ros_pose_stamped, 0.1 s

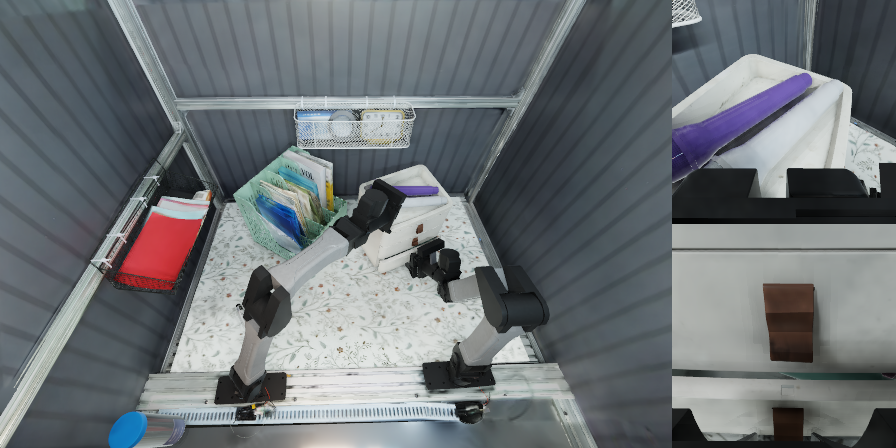R 375 -257 16, 83 35 -44, 39 -92 0, 46. L 413 -147 253, 64 -69 -35, -74 -68 -1, 0. Camera -107 54 899, 62 -3 -79, -6 -100 -1
right_pose: {position: {x: 0.3748, y: -0.2571, z: 0.0162}, orientation: {x: -0.833, y: -0.167, z: -0.517, w: 0.106}}
right_gripper: {position: 0.0457}
left_pose: {position: {x: 0.4128, y: -0.1474, z: 0.2535}, orientation: {x: 0.749, y: -0.334, z: 0.526, w: 0.225}}
left_gripper: {position: 0.0000}

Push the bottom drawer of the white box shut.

right_pose: {position: {x: 0.3976, y: -0.2517, z: 0.0277}, orientation: {x: -0.827, y: -0.158, z: -0.530, w: 0.103}}
right_gripper: {position: 0.0459}
left_pose: {position: {x: 0.4108, y: -0.1435, z: 0.2239}, orientation: {x: 0.768, y: -0.337, z: 0.499, w: 0.215}}
